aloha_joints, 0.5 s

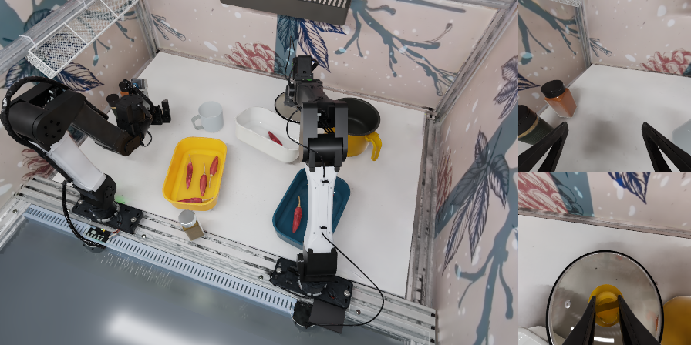R joints 21 131 105 -22 7 8, 566 -113 86, 65 13 -75, 18 -98 -1, 30. L joints -5 87 16 54 -22 -5, 363 342 113, 91 32 -27, 32 -95 -2, 95. Camera -252 -246 842, 53 18 -83, 33 -94 0
[-0.082, 1.510, 0.277, 0.942, -0.388, -0.091, 1.00, 0.359, 2.290, 1.827, -0.390, 0.114, 0.136, 0.31]

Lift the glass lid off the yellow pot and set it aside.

[-0.082, 1.510, 0.277, 0.942, -0.388, -0.091, 1.00, 0.362, 2.349, 1.744, -0.254, 0.120, 0.125, 0.20]
